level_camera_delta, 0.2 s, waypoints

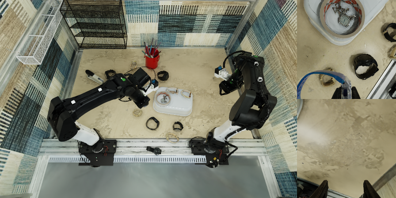R 417 743 444, -3 100 1, 88 2 48, 46. L -18 731 371, 37 92 10, 57 -14 -81, 13. Camera 892, 0 88 47, 100 0 0

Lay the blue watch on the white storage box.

R501494500503498500501 L531487511503488500487
